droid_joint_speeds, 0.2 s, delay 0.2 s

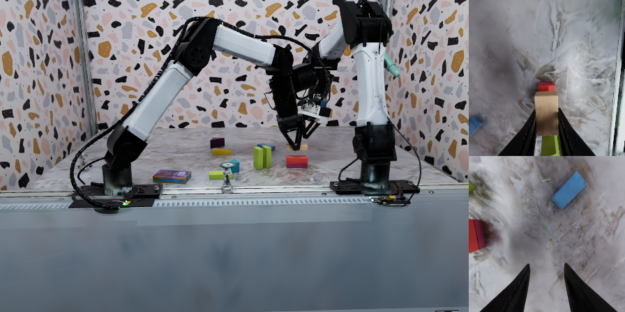R joints 9 107 77 -57 -15 -76, 343 -210 68, 2 26 -97, 100 -7 0, 50. L joints -64 130 113 -59 7 29, 198 -151 67, -3 -25 -97, -100 7 1, 28. Camera -866 68 347, 96 -4 -28, -4 -100 0

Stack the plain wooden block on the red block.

[0.00, 0.00, 0.00, 0.00, 0.00, 0.00, 0.47, 0.00, -0.01, -0.02, 0.01, 0.00, 0.00, 1.00]
